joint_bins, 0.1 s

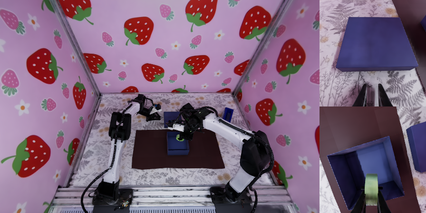R joints 35 99 79 -57 -12 -38, 284 -69 123, 8 30 -95, 96 -28 -1, 17. L joints -11 149 120 -47 54 72, 487 63 22, -4 -82 -58, -100 3 2, 16. Camera -117 60 882, 64 0 -77, -1 -100 0

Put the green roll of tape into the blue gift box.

127 130 124 133 127 125 4 128 128 128 128 128 128 44
